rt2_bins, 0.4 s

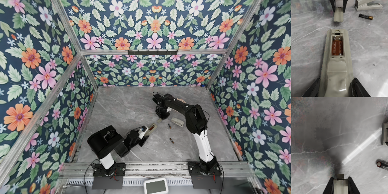R 361 -63 34, -2 -1 -100, -74 -68 3, 23. L 231 73 15, 60 -61 -52, -71 -70 1, 49. Camera -127 73 901, 64 0 -77, -1 -100 0

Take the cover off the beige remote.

0 128 128 128 127 128 128 222 128 128 128 128 128 128 239
